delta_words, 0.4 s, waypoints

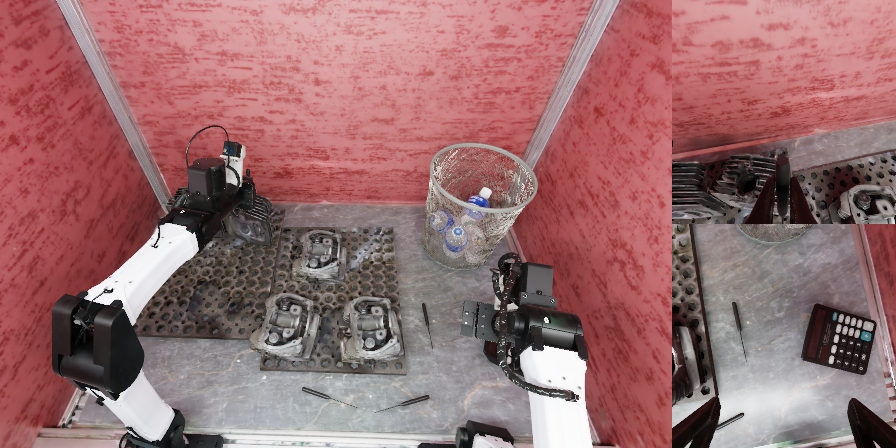R 315 678 336, 11 88 47, 98 -1 -21, 90. L -216 574 658, 19 36 92, 98 4 -21, 8. Camera 882, 0 74 67, 100 0 0

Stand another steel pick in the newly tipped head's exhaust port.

R right 0 open 1 L left 48 down 19 away 99 tipnear 1 close 8
